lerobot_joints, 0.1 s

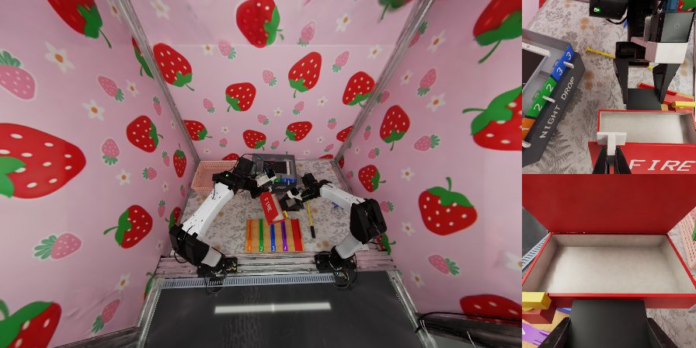R joints 20 97 66 -47 -69 -77, 248 -52 177, -23 91 -34, 97 25 0, 60. L joints -30 86 91 -57 31 35, 281 48 284, 20 -70 -68, -96 -27 -1, 6. Camera -119 87 893, 63 -2 -77, -3 -100 0
{"right_j1.pos": 20.1, "right_j2.pos": 97.1, "right_j3.pos": 65.8, "right_j4.pos": -47.4, "right_j5.pos": -69.3, "right_j6.pos": -77.4, "right_grip.pos": 64, "left_j1.pos": -29.7, "left_j2.pos": 86.2, "left_j3.pos": 90.8, "left_j4.pos": -57.0, "left_j5.pos": 31.0, "left_j6.pos": 34.5, "left_grip.pos": 7}

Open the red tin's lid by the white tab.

{"right_j1.pos": 20.1, "right_j2.pos": 96.8, "right_j3.pos": 65.8, "right_j4.pos": -47.6, "right_j5.pos": -69.0, "right_j6.pos": -77.4, "right_grip.pos": 20, "left_j1.pos": -22.3, "left_j2.pos": 78.9, "left_j3.pos": 84.6, "left_j4.pos": -58.5, "left_j5.pos": 37.7, "left_j6.pos": 40.2, "left_grip.pos": 4}
